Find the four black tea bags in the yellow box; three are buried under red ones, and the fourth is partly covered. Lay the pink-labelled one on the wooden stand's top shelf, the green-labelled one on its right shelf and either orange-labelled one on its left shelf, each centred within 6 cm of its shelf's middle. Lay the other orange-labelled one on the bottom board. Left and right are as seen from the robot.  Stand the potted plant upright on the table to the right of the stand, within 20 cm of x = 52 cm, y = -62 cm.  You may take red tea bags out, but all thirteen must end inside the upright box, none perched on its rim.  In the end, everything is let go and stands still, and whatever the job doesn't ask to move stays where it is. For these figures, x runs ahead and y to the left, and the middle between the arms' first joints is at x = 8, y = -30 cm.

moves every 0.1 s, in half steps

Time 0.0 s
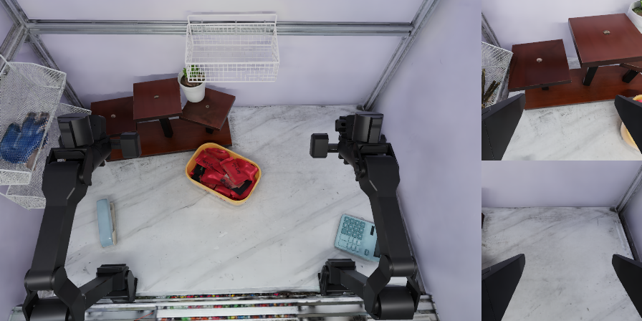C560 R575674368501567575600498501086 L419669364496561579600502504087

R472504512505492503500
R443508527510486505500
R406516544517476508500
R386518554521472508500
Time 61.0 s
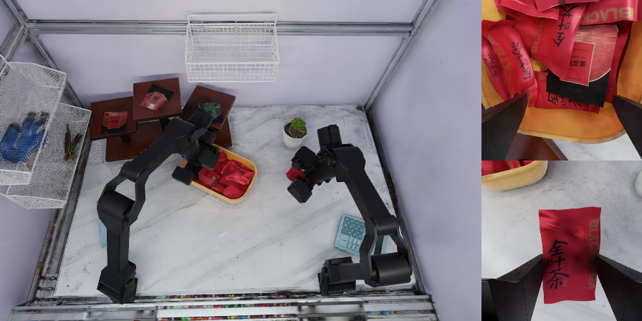C560 R554710352472593522565502576046 L471724371507599513458515410083

hold
L498510494489500505500
L498520486476500509500
L499522488470500511500
L499520490470500511500
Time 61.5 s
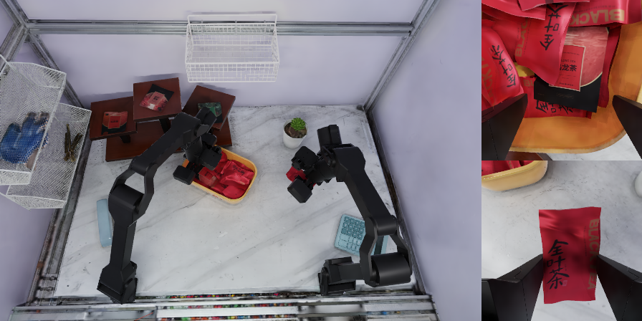C560 R554710352472593522565502576046 L471727369501600498458498409083

L500512500479504512500
L500506506485506513500
L502508514493508512500
L500514515497508511500
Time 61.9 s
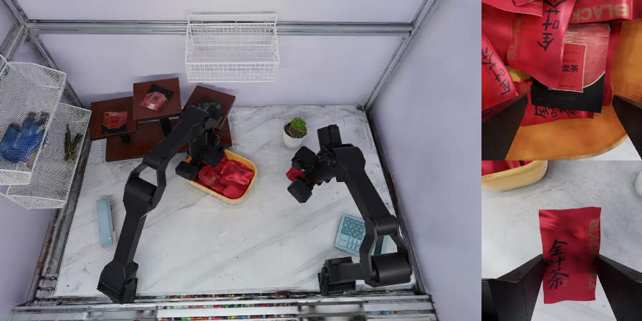C560 R554710352472593522565502576046 L471729370493599488455486412083

L498516509498504507500
L499512502497502505500
L500512500497500503500
L498514499495500504500
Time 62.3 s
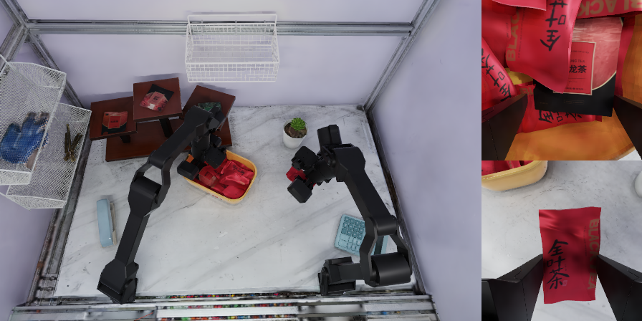C560 R554710352472593522565502576046 L471732371490599487453484413083

L498514499
L497514497495500504500
L495514497
L497510497
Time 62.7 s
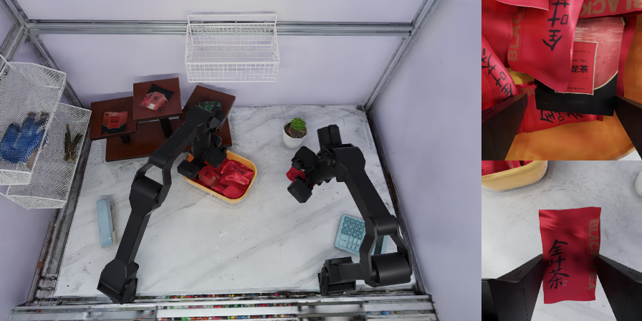C560 R554710352472593522565502576046 L472732372489599487453483413083

L497512497
L497510497
L497510497
L499510496
L499508496
L497508497
L499506496
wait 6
L504492501506504505500
L505482503511506509500
L510488499511514516500
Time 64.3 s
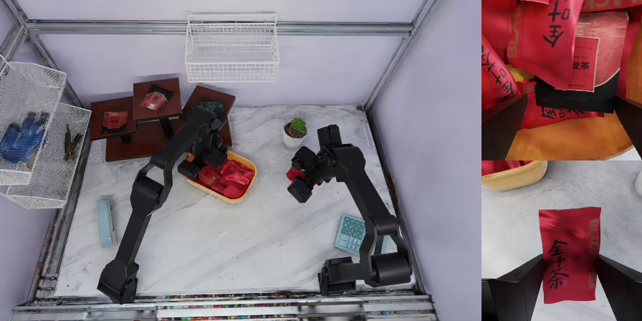C560 R554710352472593522565502576046 L471732372483598490452483414083

L513492496509518518500
L512498497509516516500
L508500498505510511500
L502490506505504503500
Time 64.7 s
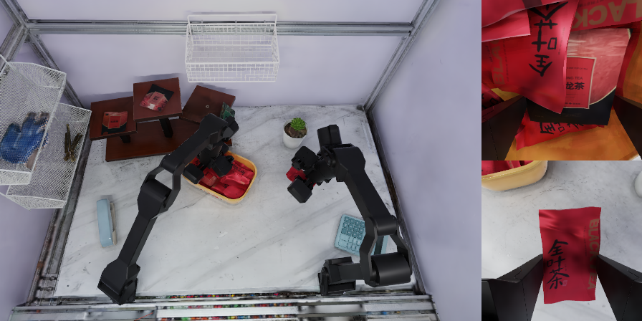C560 R554710352472593522565502576046 L473734370472596493447478418083

L502484508506500498500
L504484507506500498500
L504484507505500496500
L504484507505500496500
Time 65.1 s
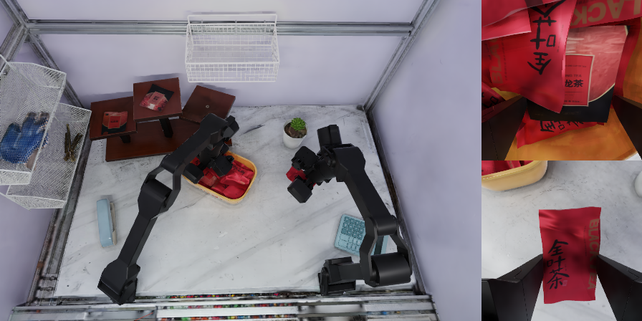C560 R554710352472593522565502576046 L473734370471596493447478418083

L504488505
L503492503
L501496502
hold
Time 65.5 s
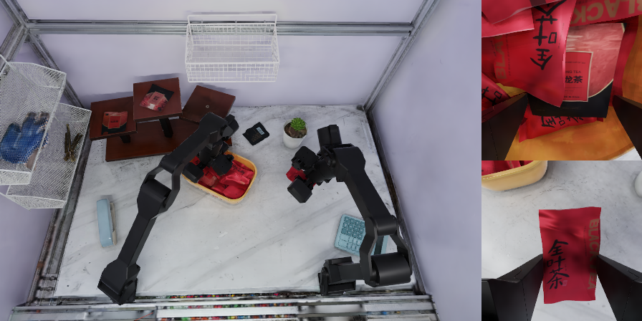C560 R554710352472593522565502576046 L473733370472596494446479418083

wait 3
L501502502
L501502504
L501506504
L501508502
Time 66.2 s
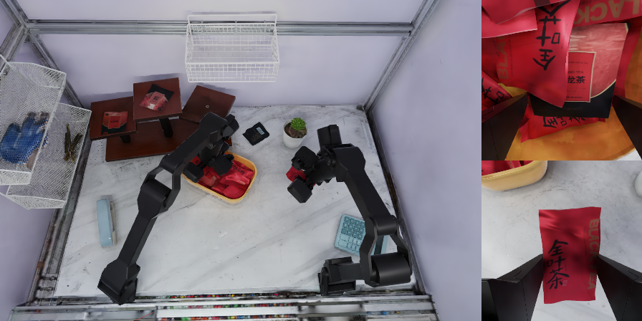C560 R554710352472593522565502576046 L473733371472596495446480418083

L500506500
hold
hold
hold
L500502500500500500495
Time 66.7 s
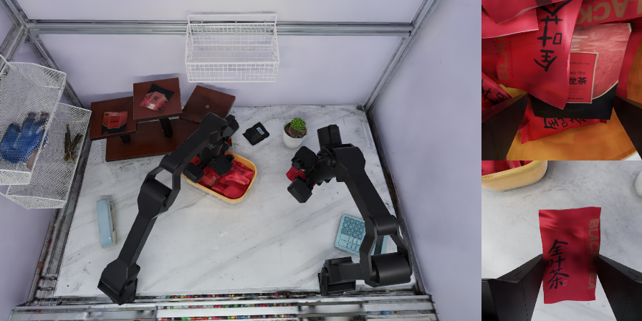C560 R554710352472593522565502576046 L473734371472596495446480418082

L500500500500500500495
L500500500500500500495
L500500500500500500495
L500500500500500500495
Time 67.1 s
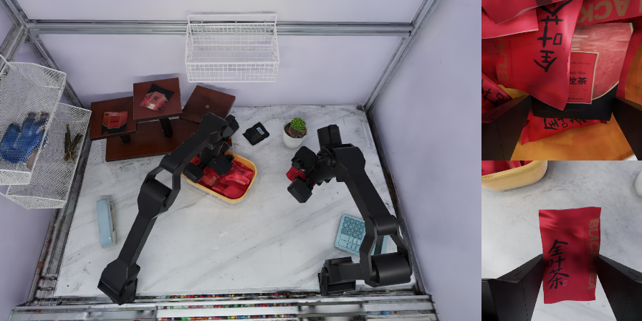C560 R554710352472593522565502576046 L473734371472596495446480418075

L500500500500500500495
L498500501500500500495
L500500500500500500495
L500500500500500500508
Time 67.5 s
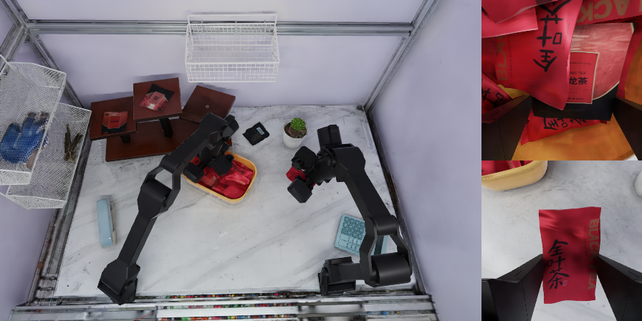C560 R554710352472593522565502576046 L473734371472596495447480418074

L498492501507502496500
L493482498514504490500
L492474500521504486500
L494472500523504485500
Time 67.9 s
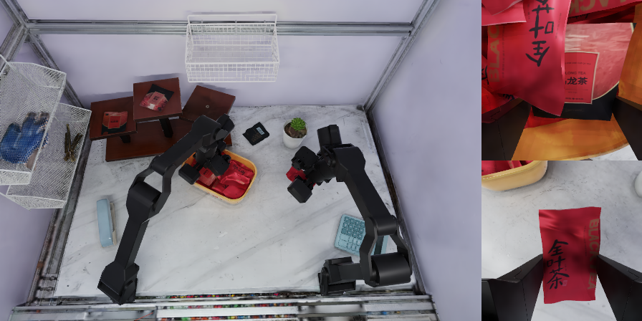C560 R554710352472593522565502576046 L472730371479598505444492418074

L492468500523502485500
L490462501521502486500
L482460503516498485500
L477460507515496485500
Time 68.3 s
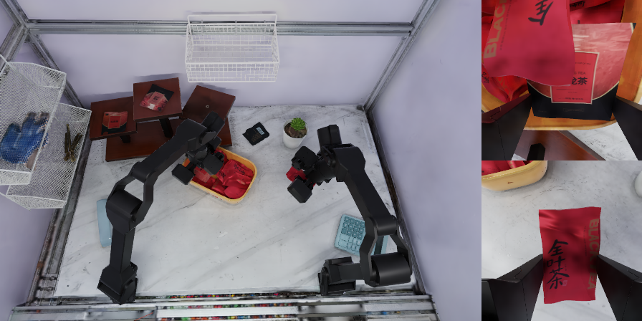C560 R554710352472593522565502576046 L469723371489598518444509417074

L467464507510492483500
L460466507507490481500
L456474506504486478500
L458480506504484476500
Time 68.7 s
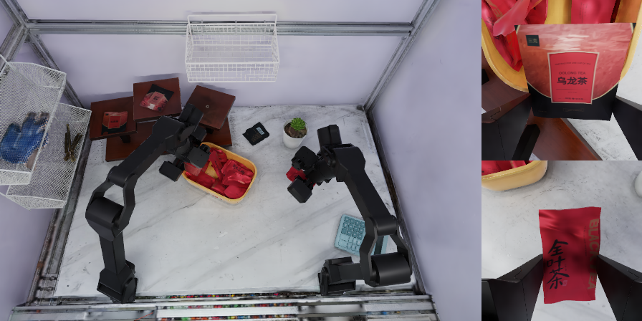C560 R554710352472593522565502576046 L461716373500597523453520414074

L476490503502490485500
L492496500501496496500
hold
hold
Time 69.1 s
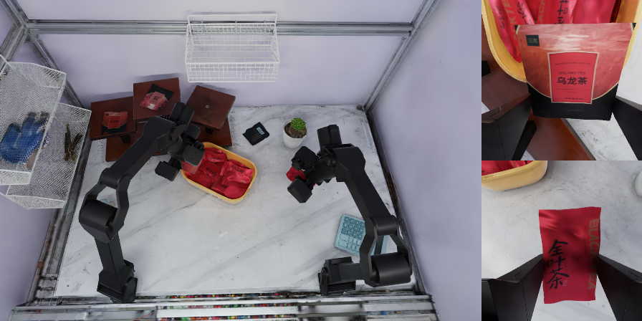C560 R554710352472593522565502576046 L459715373504597523457523413074

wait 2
L489500491501484489500
L476498482502468477500
R471500502 L460496470500448465500
R442500502500498500500 L452494464502436456500
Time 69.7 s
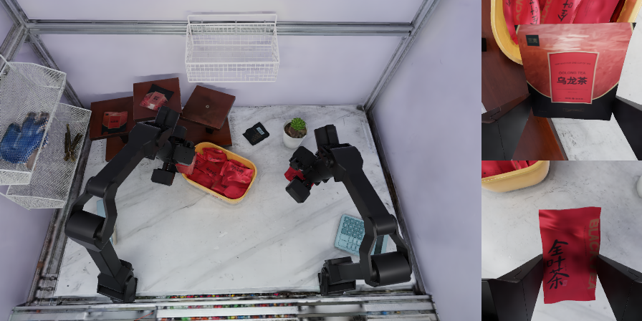C560 R551710352472594522565501576046 L453715369514595527485529405074

R402498507501496502500 L447494461503430451500
R382496509501496502500 L447494461503430451500
R367496509501494502500 L448492463503430451500
R367496509 L449494461502430449500
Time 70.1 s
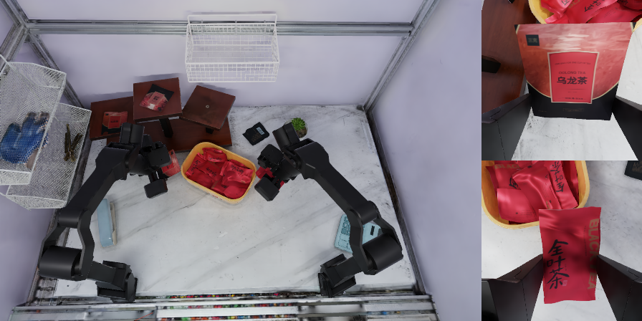C560 R527711354471593521562501578046 L442713361528588539542526413074

R365496510500494500500 L447494469505430451500
R365494510500494500500 L447498476507430452500
R367496513 L449504496514430456500
R371502516500496500500 L449510511518428460500
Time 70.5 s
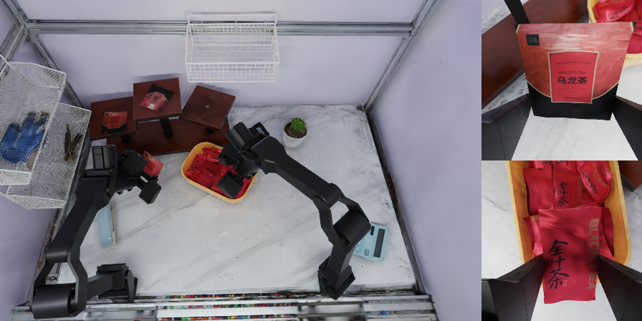C560 R500711356471594520559501581046 L432714358529574560584510447074

R384512529500494500500 L455526546525428466500
R393522541500494500500 L459536576534428474500
R406534550499496498500 L467544597535438484500
R415540553499496496500 L471544602534446488500
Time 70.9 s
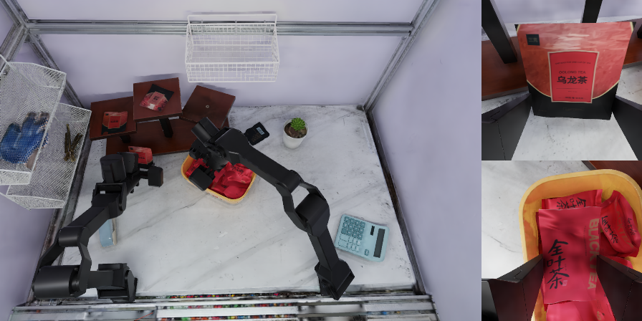C560 R480717364471594518556501583046 L424722373506556583600501492074

R446548536496496495500 L484540596522468496500
R473550522496498493500 L494536589510486499500
R488548510496500493500 L498528580
R491544507496500493500 L498530567
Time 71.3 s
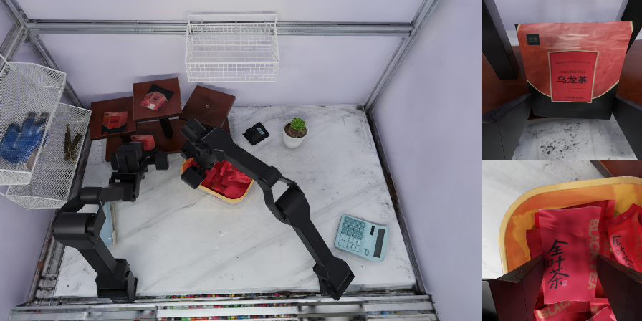C560 R475727368476596515555501583046 L423730390497550587600500503074

R497526503 L499526546
R498508501 L499524532
L498514515
L499506504
